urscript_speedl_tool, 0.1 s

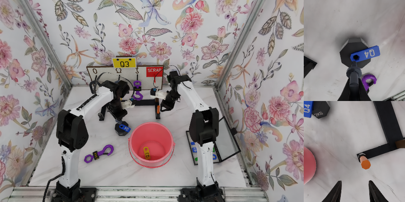R 72 732 564, -38 92 7, 30 5 95, 43. L -179 751 497, -1 100 -1, 66 0 -75, 11. Camera 880, 1 77 64, 100 -1 0

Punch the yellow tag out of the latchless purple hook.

speedl(in_tool([-0.003, 0.015, 0.024, 0.04, 0.01, -0.06]), a=5) # right
rq_move(137) # right
speedl(in_tool([-0.003, 0.002, 0.001, 0.00, 0.00, 0.00]), a=5) # left
rq_move(239) # left
